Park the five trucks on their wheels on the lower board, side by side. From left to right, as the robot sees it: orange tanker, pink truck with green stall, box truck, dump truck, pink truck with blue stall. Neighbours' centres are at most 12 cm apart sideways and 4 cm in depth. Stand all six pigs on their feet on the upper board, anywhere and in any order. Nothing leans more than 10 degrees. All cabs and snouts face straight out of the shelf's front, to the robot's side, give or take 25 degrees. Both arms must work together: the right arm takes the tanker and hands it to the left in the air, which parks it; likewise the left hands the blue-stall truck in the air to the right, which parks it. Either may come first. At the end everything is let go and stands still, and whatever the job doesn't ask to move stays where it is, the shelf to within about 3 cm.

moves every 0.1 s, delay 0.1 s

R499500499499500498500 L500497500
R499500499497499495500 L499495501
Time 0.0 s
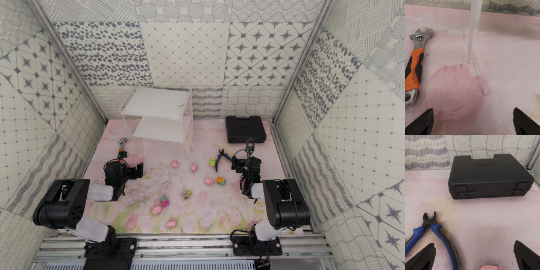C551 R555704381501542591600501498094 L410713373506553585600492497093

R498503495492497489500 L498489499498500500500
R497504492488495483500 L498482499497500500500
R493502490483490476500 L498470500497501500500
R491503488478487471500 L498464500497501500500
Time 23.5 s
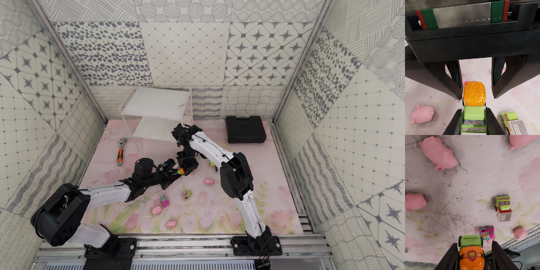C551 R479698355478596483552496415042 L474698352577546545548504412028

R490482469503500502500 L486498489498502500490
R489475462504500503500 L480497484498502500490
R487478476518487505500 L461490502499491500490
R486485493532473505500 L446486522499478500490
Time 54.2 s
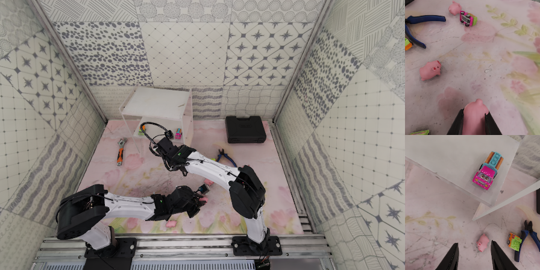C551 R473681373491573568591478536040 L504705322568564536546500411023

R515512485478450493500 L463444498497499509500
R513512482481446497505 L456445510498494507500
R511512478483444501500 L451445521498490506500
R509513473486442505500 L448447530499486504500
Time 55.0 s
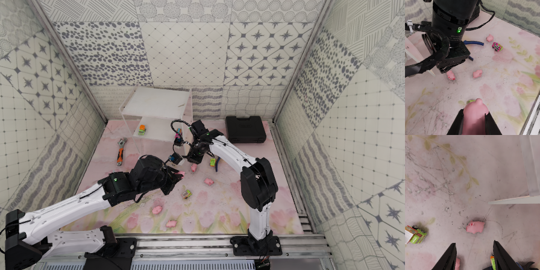C551 R486691370457589516523493597045 L478663335560561552565500424022

R500530450488444524500 L444449541503476499500
R500531442487448529500 L443451543502474499500
R498526438486452534500 L441453545501472499500
R496520436485460535500 L442460548500471499500
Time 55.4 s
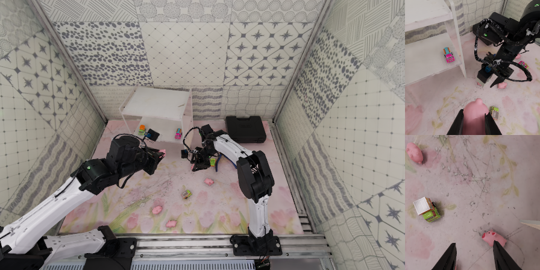C551 R488702360443580482474503597045 L460644349545556569583501445022

R495514437484467534500 L443468551498471500500
R495505447485477530500 L442478555496471501500
R496498456486485525500 L442482558495471501500
R497491469489492519500 L445491558493473501500
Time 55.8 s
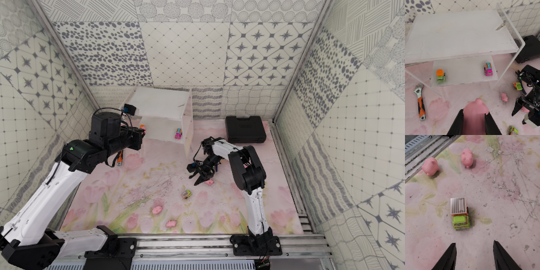C551 R488712346437562454443504582045 L440632366521555581597501474022

R498488477490497513500 L449499556492475501500
R498487483491500509500 L459508546492480501500
R499488485490501507500 L467512537493484501500
R500489486490501506500 L478511524495489500500
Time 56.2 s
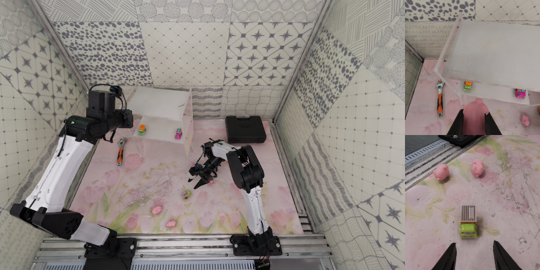C551 R488712343434556449438499578045 L425630383500560580600501499022

R500489487490501505500 L485506516497492500500
R500490487490502504500 L492503510499495500500
R500492489491502503500 L495501507
R500494492493502503500 L497501507
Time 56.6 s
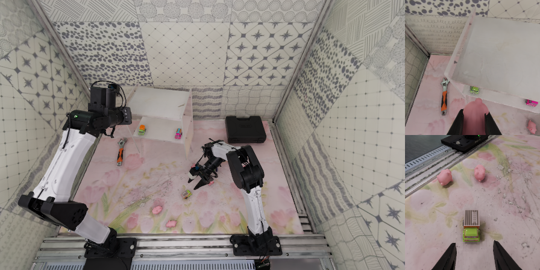C551 R488710341433552447438500578045 L421632387495563578600501506022

R500495497496501502500 L497501507
R500498499 L497501507
L497501507
L498502506
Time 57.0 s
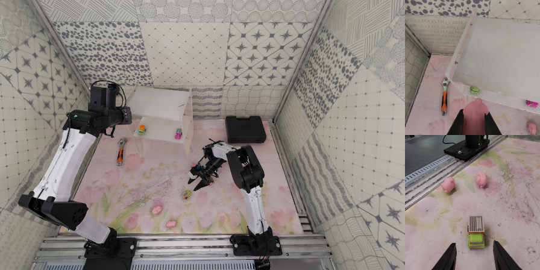C551 R488709339431548445439503579045 L421632387494562578600501507022

L498502504
L499501502
hold
hold
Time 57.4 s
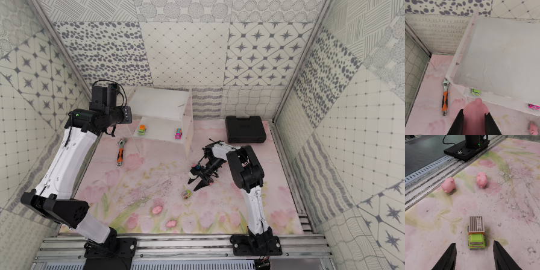C551 R488709339431547445439503579045 L420633388493563577600501508022

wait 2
R493506502504501501500 L502500509499501499500
R486511502508501502500 L504501517
R481525500509501503500 L506504525498502499500
R477533500510502504500 L508510527496503499500
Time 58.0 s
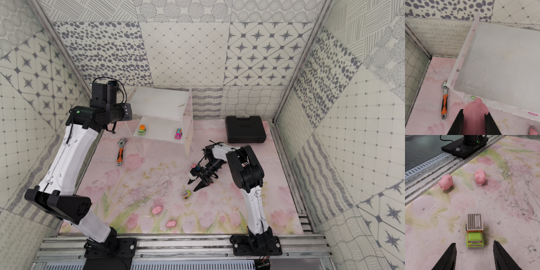C551 R487712339431548447440502580045 L420632392492562578600501509022

R480530498507501503500 L508511529496503499500
R485525497502501501500 L507511530497503498500
R491514498 L506511527499503499500
R495505496498500500500 L506511526500504499500
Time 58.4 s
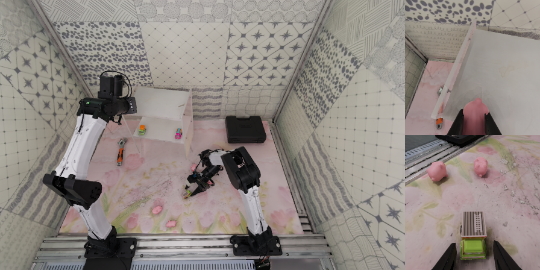C551 R483721337430550449440498580045 L421634403493563577600500509022

R497499496 L506509519500504499500
R497498498 L506504517502504499500
R497497499 L506501510502503500500
R498497499500500501500 L505499505502503500500
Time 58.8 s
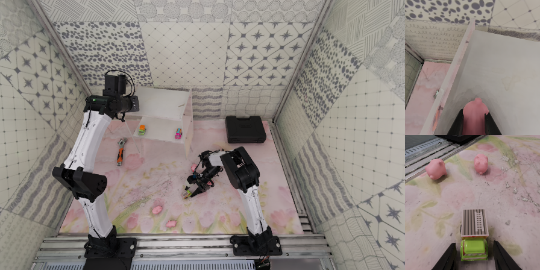C551 R484722336431550448440500580045 L421638409494564577600499509022

R498496501500500501488 L504498503501503501500
R498495501501501501488 L503499502
R498495501501500501478 L502499502501502501514
R498495501501500501484 L501502501500501501505
